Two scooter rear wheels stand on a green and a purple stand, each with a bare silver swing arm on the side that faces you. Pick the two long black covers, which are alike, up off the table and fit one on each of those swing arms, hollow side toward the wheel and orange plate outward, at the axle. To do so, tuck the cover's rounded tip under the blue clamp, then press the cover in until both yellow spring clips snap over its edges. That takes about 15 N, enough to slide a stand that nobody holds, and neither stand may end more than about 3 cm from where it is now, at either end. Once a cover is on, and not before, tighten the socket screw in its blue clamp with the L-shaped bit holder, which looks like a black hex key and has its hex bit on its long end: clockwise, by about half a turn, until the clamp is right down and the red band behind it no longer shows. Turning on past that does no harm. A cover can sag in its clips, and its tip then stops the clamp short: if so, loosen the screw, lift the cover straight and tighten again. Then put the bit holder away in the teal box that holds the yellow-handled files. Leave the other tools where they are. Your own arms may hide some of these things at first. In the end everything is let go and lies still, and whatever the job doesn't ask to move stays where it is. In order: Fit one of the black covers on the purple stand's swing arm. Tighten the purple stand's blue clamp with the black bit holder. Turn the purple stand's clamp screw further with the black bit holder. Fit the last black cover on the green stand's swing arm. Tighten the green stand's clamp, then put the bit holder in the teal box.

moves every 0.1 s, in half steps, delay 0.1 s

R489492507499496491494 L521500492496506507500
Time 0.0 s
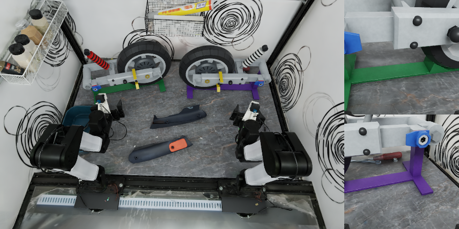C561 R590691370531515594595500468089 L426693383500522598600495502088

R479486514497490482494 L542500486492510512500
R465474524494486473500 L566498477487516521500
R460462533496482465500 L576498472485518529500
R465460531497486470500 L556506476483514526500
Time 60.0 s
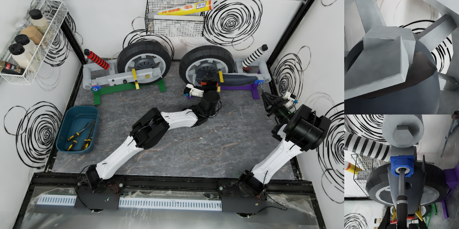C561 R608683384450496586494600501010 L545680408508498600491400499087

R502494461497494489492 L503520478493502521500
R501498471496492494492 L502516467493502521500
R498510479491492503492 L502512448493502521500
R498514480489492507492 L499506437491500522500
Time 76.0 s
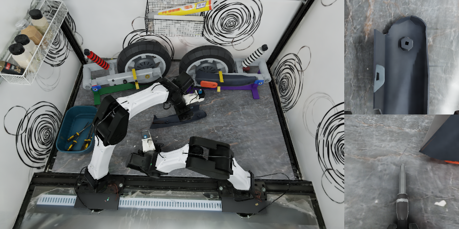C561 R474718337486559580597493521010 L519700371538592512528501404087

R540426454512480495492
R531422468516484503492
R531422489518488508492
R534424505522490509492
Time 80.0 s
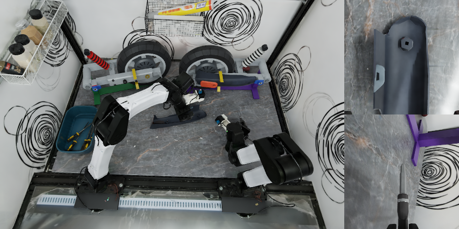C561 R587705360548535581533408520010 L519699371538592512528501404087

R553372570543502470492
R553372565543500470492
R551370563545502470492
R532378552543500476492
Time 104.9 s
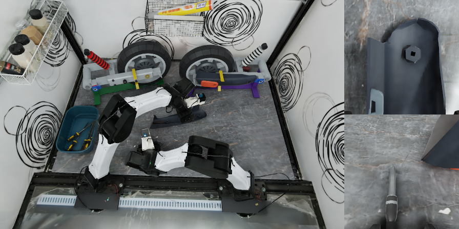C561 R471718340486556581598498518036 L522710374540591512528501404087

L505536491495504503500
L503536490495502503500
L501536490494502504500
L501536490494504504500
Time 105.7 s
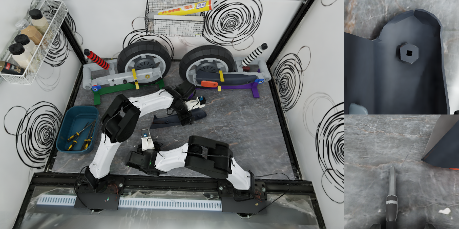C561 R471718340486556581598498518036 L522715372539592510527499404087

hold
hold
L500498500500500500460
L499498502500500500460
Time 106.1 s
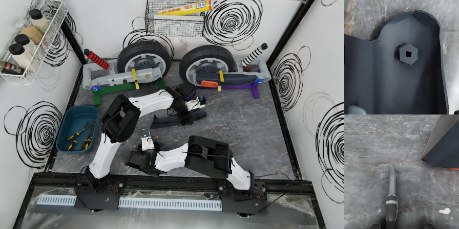C561 R471718340486556581598498518036 L523715372539592510527499404078

L499498502500500500460
L499498502500500500460
L499498502500500500460
L499498502500500500460
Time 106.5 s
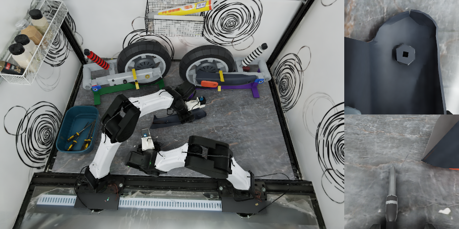C561 R471718340486556581598498518036 L523715372539591510527499404065

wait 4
R502482501
R502464501502498501500
R509440499509490499540 L500482500
R511414497515484499540 L500464500
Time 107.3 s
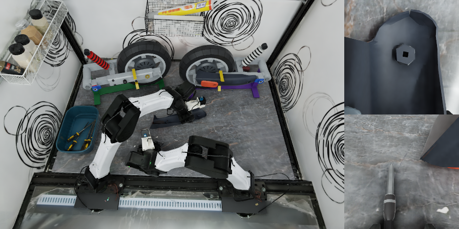C561 R472718340486557581598497519046 L523715372539592510526499404065

R522394497524476497533 L496442501495496496490
R527390496533472496513 L491424503492492493490
R531394495540468492507 L479416502483482488490
R529394495543466491500 L465410504476474484490
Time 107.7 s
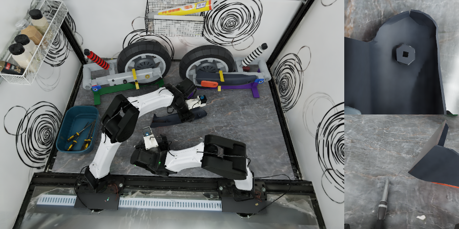C561 R476706339478550583595491530087 L523711371539592506526496404065

R523390493546466494500 L455402509471466480490
R521382494547466496500 L455390509470462476490
R521382492547466496500 L460384506471460474490
R522382490547466496500 L464384501469460471490
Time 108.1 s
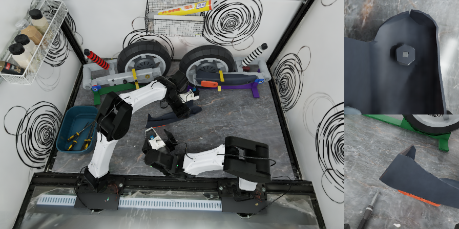C561 R482694338466537586587477544088 L515705373543590498540480411065

R523386488547466498500 L465388499467462473490
R521390486547464498500 L465394499465462472490
R521396486547464498500 L462396500464462474490
R523396488549464499500 L465394499465460472490
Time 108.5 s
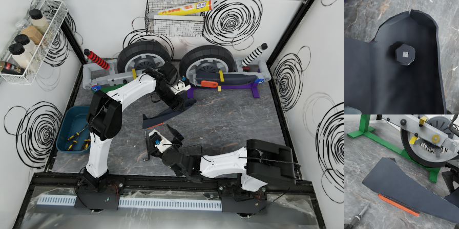C561 R487681335452521585577462552088 L509695375552585493553461424065

R521398488549464499500 L466390500465460472490
R519400485551464499500 L468386500467462473490
R516402484551464499500 L468386502465462472490
R514406483551464499500 L468388502465462472490
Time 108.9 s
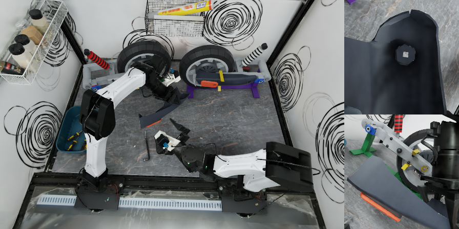C561 R491670336440506580567448554088 L503687377561578489561445444064

R511408487553464498500 L466390500464462474490
R508410488553464498500 L467390498462462473490
R503412490554464496500 L469386498465462472490
R499414489554464496500 L470386497463464471490
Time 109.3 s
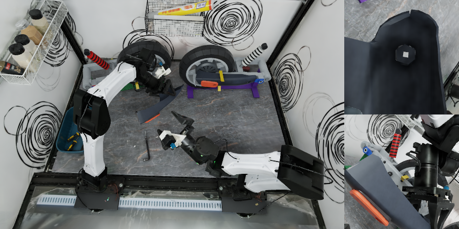C561 R494659337430492571558435549088 L498678380570571489564431467064

R495412490556464495500 L470386495462464473490
R490406491556464497500 L473386493464464474490
R489402490552466500500 L477392486464462474490
R488408486548470501500 L481392481464462476490
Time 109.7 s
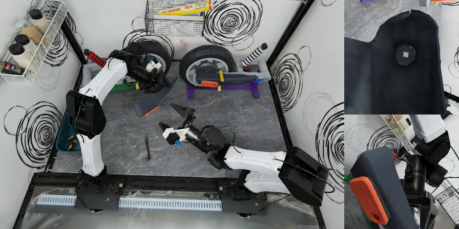C561 R494650341421483559547422540088 L493669382578562491562422492064

R490436480535476503500 L490404474467464477490
R492460479522482503500 L495420471471468480490
R496474480515488505500 L498438472474474481490
R500476485511492506500 L500446481482478484490
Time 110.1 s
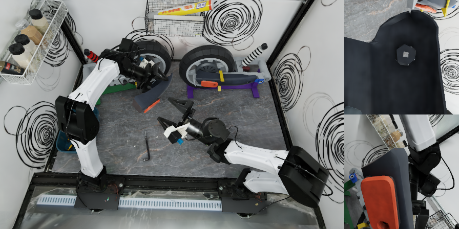C561 R492644341416477548543416534088 L491660380583556496556419514064

R504474489510496507500 L502450482486482485490
R505474491508496507500 L502452480489482488490
R506478494506498506500 L505450477490484486490
R506482496505500504500 L505450477494486487490
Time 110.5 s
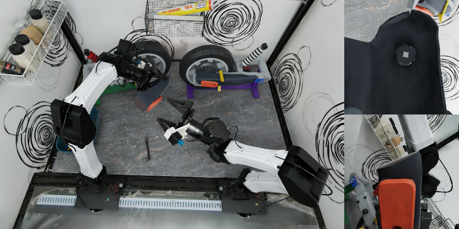C561 R492642339415475546542416533088 L491658379584554499552419527064

R504486495 L504454482497490489490
R503488497 L505460485501494490490
R503492499 L504464487502498492490
R501496498 L502468486504498493490
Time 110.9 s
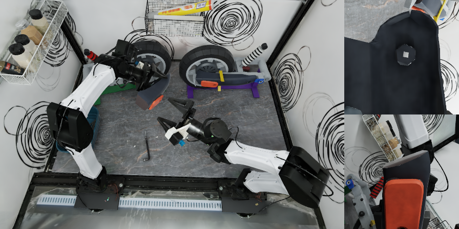C561 R492641339415473545543416531088 L491656378585552501549419533064

L503466484504500493490
L503466484504500493490
L502468486504500493490
L501478490504500495490
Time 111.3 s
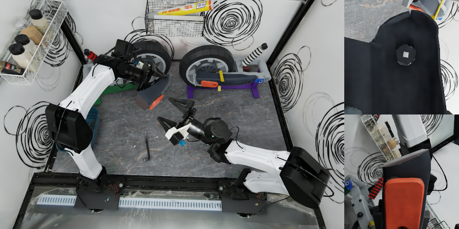C561 R492640339415472545544416531088 L491654377586551502548418533064

L501490496
L500502500
L501508503
L501508503
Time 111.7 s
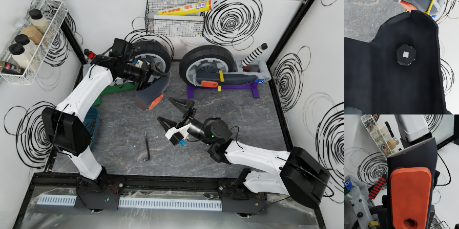C561 R492640339415472545544416531088 L491651376587549503546417531064

L499506502
L499506502
L499506502
L499506502
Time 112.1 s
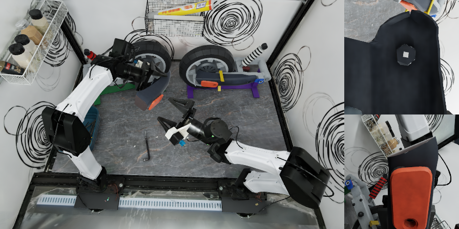C561 R492640339415473545544416531088 L492651376587549503546417531064

L499506502
L499504502
L499504502
L499504502
L500504500
L500504500
L500504500
L500504500
L500504500
R492494506499500502500 L500504500
R482490509499498504500 L500504500
R470484516498498506500
R460488521496498505500
R469494513496498505500
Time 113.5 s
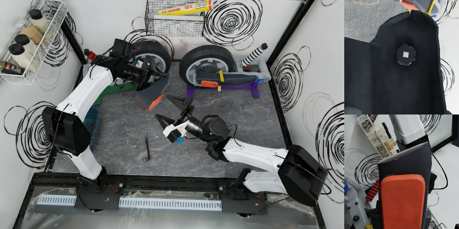C561 R490637341415471545545416530088 L492652376587549503546417532064

R472492510496498505500
R474492510496498507500
R471492512496498507500
R474496510496498505500
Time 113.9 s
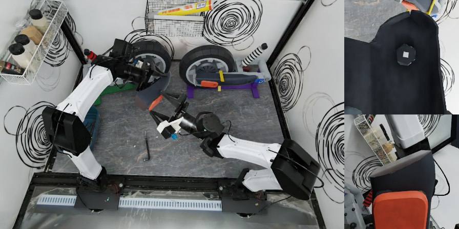C561 R485635343416470545546417530088 L492652376587549503546417532064

R479498508494498504500
R481498507495498503500
R481500507495498503500
R480504508
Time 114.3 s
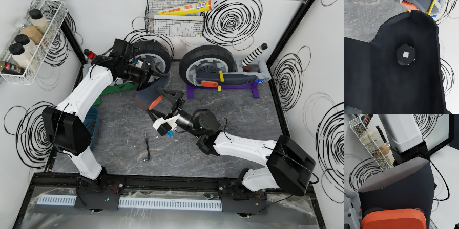C561 R483633344417468545548418530088 L492652376587549503546417532064

R478510510494498500500
R481512507494498500500
R486514504494498498500
R489516503494496498500
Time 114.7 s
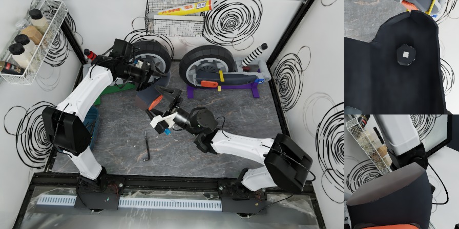C561 R481631345417467545549418530088 L492652376587549503546417532064

R491516503494496498500
R491516503494498498500
R491518503494498498500
R493516502494498498500
R496510501
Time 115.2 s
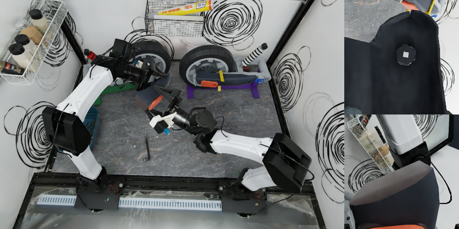C561 R480632345417468545548418531088 L492652376587549503546417532064

R499504497
R499502497
hold
hold
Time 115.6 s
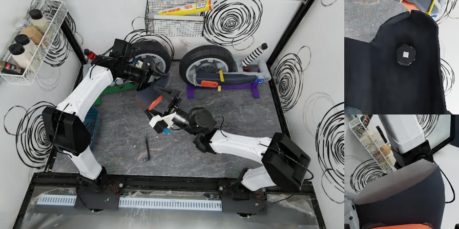C561 R480633345416468545548419533088 L492652376587549503546417532064

hold
R500502500500500500460
R500502500500500500460
R500502500500500500460
R502500501502500501460
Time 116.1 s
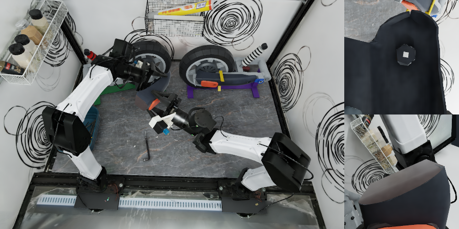C561 R480633345416469545548419533056 L492652376587549503546417532064

R502500501502500501460
R502500501502500501460
hold
hold
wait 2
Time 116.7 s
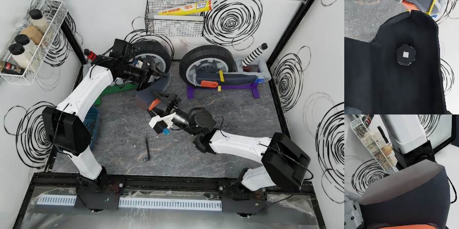C561 R480633345416469544548419533056 L492652376587549503546417532064

hold
hold
hold
hold
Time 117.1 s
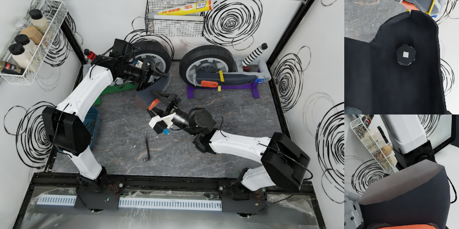C561 R480633345416469544548419533056 L491652376587549503546417532064

hold
L500500500500500500524
L500500500500500500524
L500500500500500500521
R500494500
